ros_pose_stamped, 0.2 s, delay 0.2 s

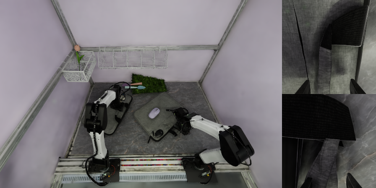R 222 -232 24, 15 -8 -99, -65 -76 -4, 42. L 391 244 56, 7 -3 -100, -40 -92 0, 51. Camera -119 72 875, 64 -1 -77, -2 -100 0
right_pose: {position: {x: 0.2224, y: -0.2325, z: 0.0239}, orientation: {x: 0.933, y: -0.349, z: 0.084, w: 0.012}}
right_gripper: {position: 0.0416}
left_pose: {position: {x: 0.3914, y: 0.2441, z: 0.0560}, orientation: {x: 0.978, y: -0.203, z: 0.038, w: 0.009}}
left_gripper: {position: 0.0511}

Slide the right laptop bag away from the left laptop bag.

right_pose: {position: {x: 0.2270, y: -0.2289, z: 0.0244}, orientation: {x: 0.932, y: -0.353, z: 0.084, w: 0.011}}
right_gripper: {position: 0.0000}
left_pose: {position: {x: 0.3902, y: 0.2483, z: 0.0581}, orientation: {x: 0.979, y: -0.202, z: 0.033, w: 0.008}}
left_gripper: {position: 0.0000}
